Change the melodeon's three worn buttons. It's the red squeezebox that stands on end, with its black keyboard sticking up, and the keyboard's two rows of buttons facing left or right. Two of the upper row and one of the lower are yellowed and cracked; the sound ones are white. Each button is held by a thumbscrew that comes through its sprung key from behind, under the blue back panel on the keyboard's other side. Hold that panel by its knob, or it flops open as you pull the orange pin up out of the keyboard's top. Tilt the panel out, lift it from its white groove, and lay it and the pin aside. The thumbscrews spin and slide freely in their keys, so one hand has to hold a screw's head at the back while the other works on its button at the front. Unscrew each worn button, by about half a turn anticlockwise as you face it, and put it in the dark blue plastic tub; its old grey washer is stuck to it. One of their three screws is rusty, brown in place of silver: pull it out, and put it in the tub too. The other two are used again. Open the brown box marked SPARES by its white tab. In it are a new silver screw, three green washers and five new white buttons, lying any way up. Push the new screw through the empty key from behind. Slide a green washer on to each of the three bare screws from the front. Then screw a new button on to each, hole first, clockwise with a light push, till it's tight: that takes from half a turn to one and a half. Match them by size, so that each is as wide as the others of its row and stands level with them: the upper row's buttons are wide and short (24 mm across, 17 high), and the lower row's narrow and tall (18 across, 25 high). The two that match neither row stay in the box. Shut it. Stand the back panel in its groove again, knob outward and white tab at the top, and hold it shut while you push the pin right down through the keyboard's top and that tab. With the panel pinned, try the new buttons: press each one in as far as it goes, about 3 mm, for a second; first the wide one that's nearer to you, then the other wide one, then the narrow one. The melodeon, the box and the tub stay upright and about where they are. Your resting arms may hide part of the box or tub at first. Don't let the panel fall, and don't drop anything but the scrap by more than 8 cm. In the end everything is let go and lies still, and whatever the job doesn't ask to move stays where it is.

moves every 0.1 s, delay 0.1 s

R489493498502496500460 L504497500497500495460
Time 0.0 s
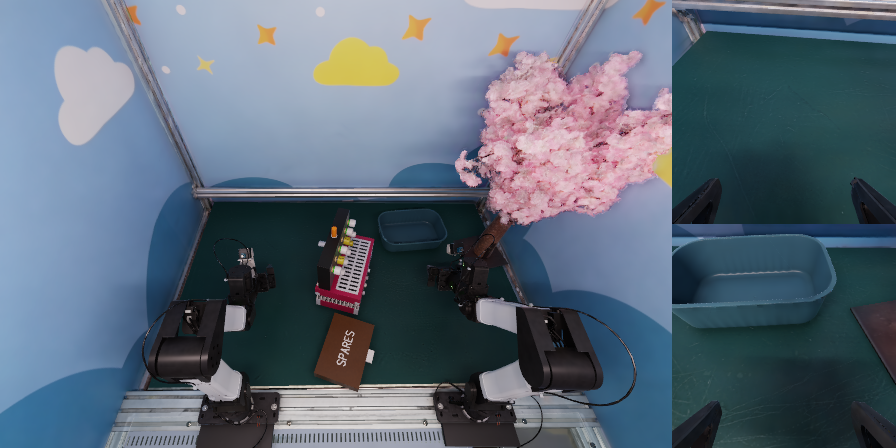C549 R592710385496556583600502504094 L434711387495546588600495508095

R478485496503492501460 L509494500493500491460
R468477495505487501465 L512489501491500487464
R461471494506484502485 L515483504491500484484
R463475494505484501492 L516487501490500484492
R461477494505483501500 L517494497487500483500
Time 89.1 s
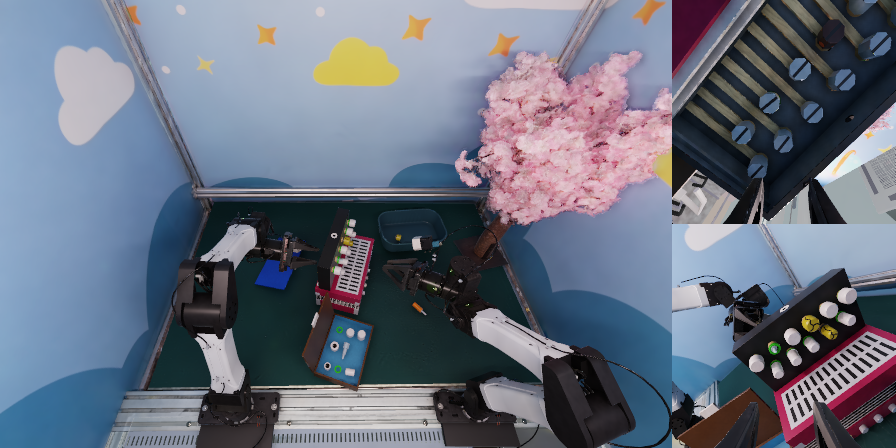C549 R537672364414512550548553570040 L489674372599515495515426566033

R535514480510502477500 L482520497502502511500
R535514479510502476500 L481520496503502511500
R534511479510502476500 L479521493506505513500
R533507479511501476500 L477522490509507515500
R531504481511501478500 L477522488512509516500
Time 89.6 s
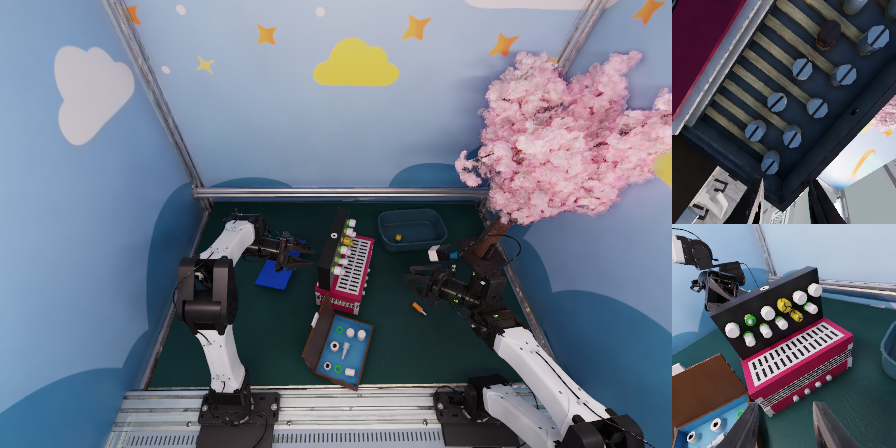C549 R553673358425527560565522572040 L486675371597523492523420555033

R529505482511501479500 L476522485514511517500
R518506486506500486500 L477521483515512518500
R508505489503498492500 L477518483517513518500
R502504493500498496500 L479515482518513518500
R501500495 L480510481519514518500
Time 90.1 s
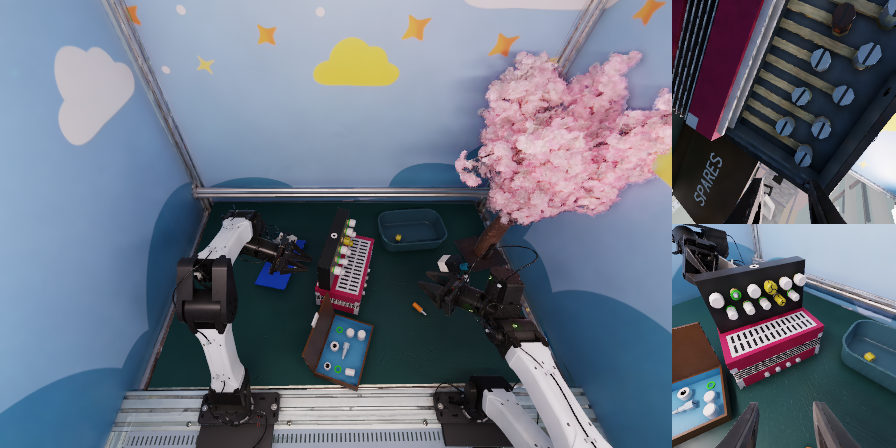C549 R560673355431533564569503572040 L483680368592537487539414534033

R501498496 L482506480520514517500
R500497496 L484506479519515517500
R500498497 L486508478518515518500
R500498498 L489509477517516518500
R500498498 L490510477517515518500
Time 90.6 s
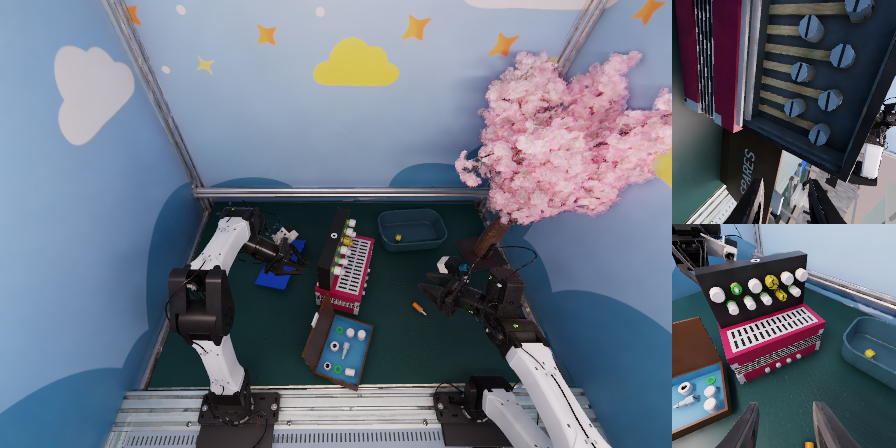C549 R561674354431535564569503573040 L481678362583554485555416498033

R499498499 L490511479517515518500
R499498499 L490511480518515518500
R499498499 L491511483518516518500
L492511484518516518500
L493511486518516517500
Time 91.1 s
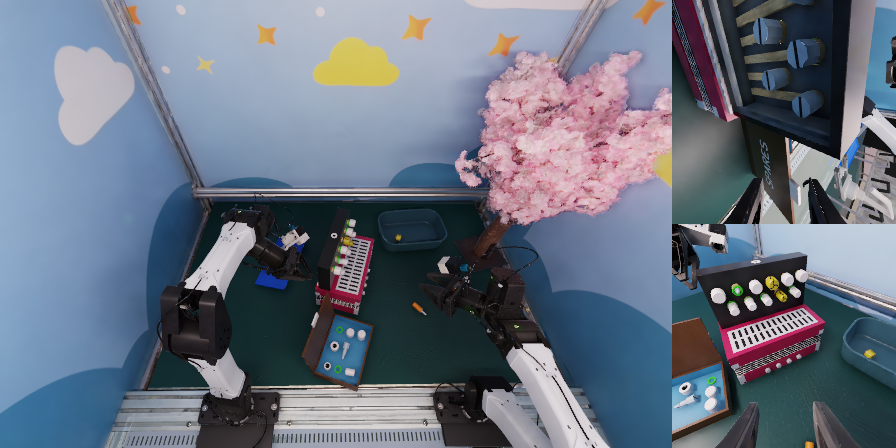C549 R561673354431534564568503573040 L483677355572567484561427470033

L494511486518515517500
L494511487518515518500
L496511488519515518500
L496511491519515518500
L497512492518515518500
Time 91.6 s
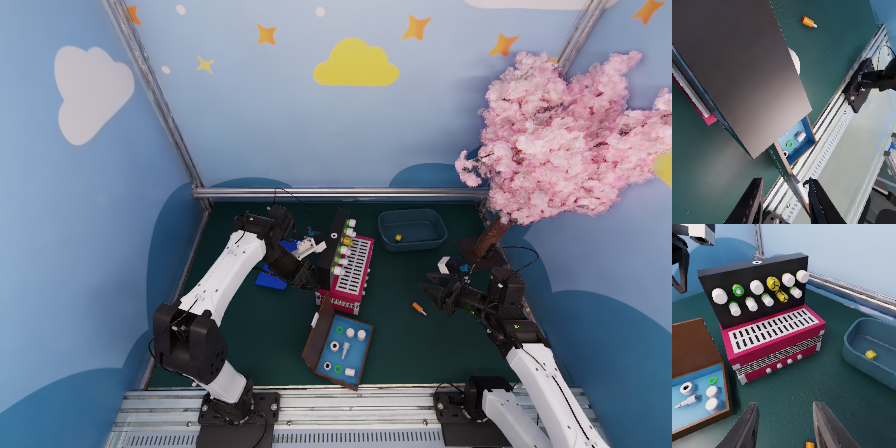C549 R561673354431534563568503573040 L489676347559580486557447437033

L497512494518515518500
L498513495518515518500
L499513497518515518500
L498513500518514518500
L497513503516512516500
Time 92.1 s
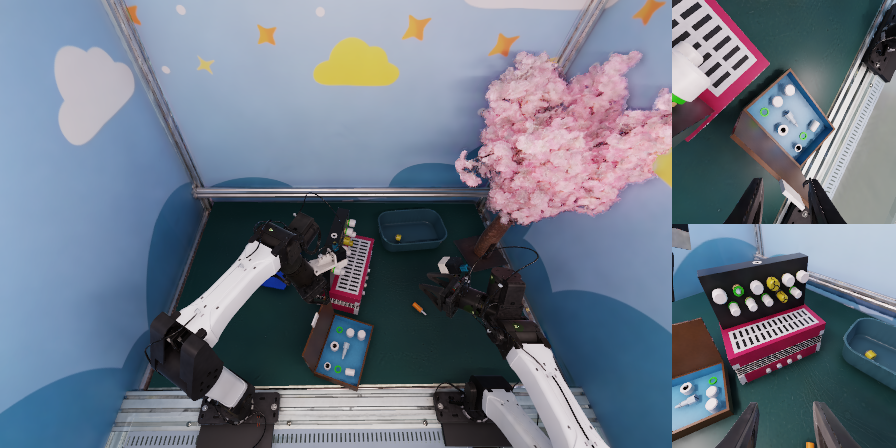C549 R561673354431534563568503573040 L495677340546588488546465418033

L495512506515510515500
L490509510512505512500
L490509512511503510500
L491509512510503510500
L493509511510504510500
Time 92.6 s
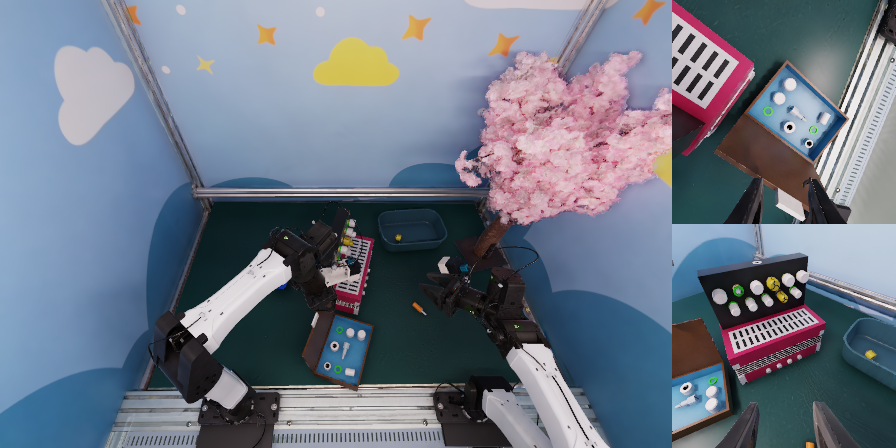C549 R561673354431534563568503573040 L498679337536593493535480409033

L495510509509505510500
L495510510509505510500
L493510512509503509500
L492509514507500508500
L490509516506498507500
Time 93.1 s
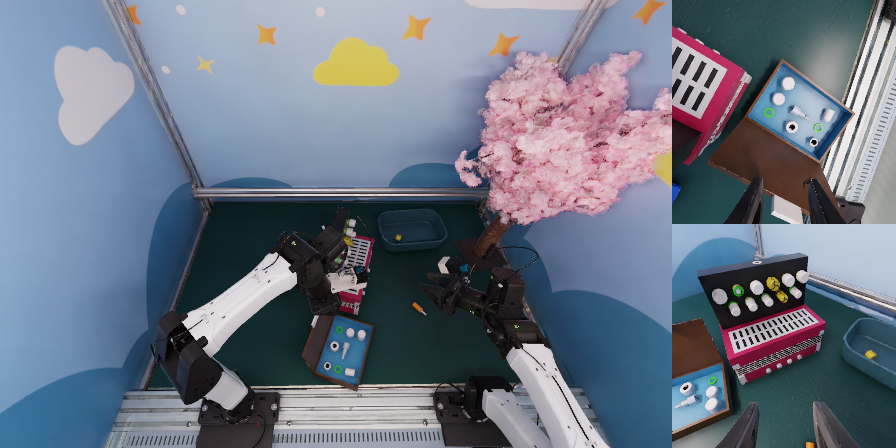C549 R561673354431534563568503573040 L500680335532595495527486405033

L489509515505497507500
L490509515505497507500
L490509514504497507500
L491508512503498506500
L493506508502499504500
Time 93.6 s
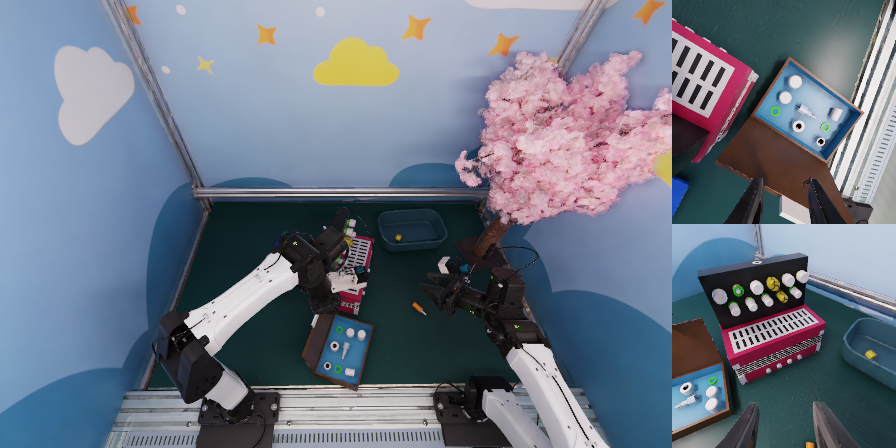C549 R561673354431534563568503573040 L499681338528596498528490405033

L494503506502499503500
L496501503
L497501501
hold
L505506497502506503500
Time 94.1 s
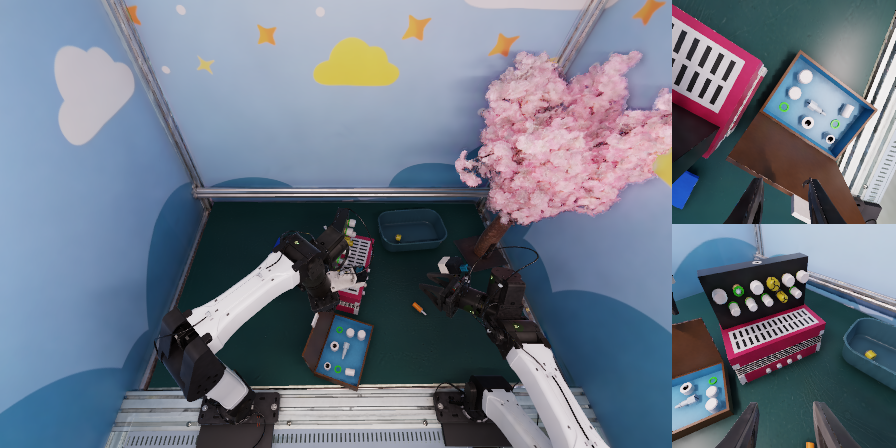C549 R561673354431534563568503573040 L497682339526597500529493404033

L511511494505513506500
L516520493507519509500
L519526492507523511500
L516533496507523512500
L514536500507524512500
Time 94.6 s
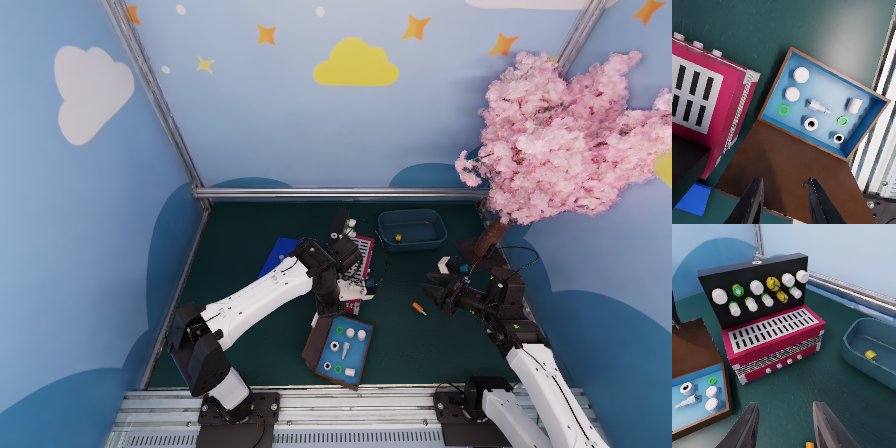C549 R561673354431534563568503573040 L501688337517599502512500401034

L511541503506523510500
L509542505505522509500
L507534504504518506500
L507529504503515504500
L506524503503513503500
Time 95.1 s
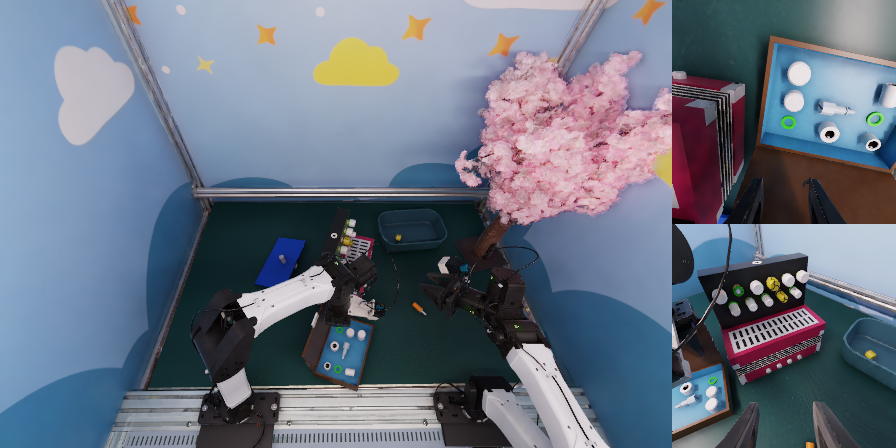C549 R561673354431534563568503573040 L504704339505600505485505401034

L505523502502511503500
L504520500501509503500
L503517499500506502500
L503515498500504501500
L502513496500503500500
